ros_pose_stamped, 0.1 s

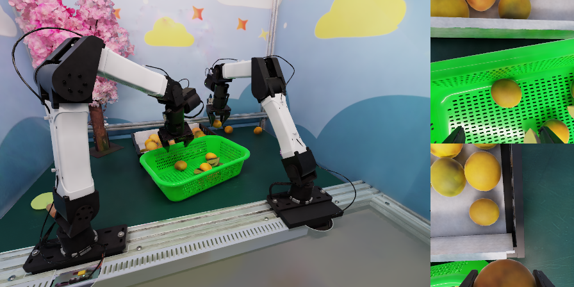R 458 -166 139, 21 6 -98, 12 -99 -3, 45. L 283 43 122, 44 0 -90, 18 -98 9, 67. Camera -402 90 432, 88 -26 -40, -28 -96 0
right_pose: {position: {x: 0.4582, y: -0.1664, z: 0.1391}, orientation: {x: -0.993, y: -0.056, z: -0.105, w: 0.023}}
right_gripper: {position: 0.0454}
left_pose: {position: {x: 0.2827, y: 0.0433, z: 0.1218}, orientation: {x: 0.969, y: 0.099, z: 0.226, w: 0.024}}
left_gripper: {position: 0.0671}

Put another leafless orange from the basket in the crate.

right_pose: {position: {x: 0.4511, y: -0.1237, z: 0.1523}, orientation: {x: -0.990, y: -0.071, z: -0.115, w: 0.037}}
right_gripper: {position: 0.0403}
left_pose: {position: {x: 0.2630, y: 0.0362, z: 0.1201}, orientation: {x: 0.947, y: 0.129, z: 0.291, w: 0.047}}
left_gripper: {position: 0.0670}
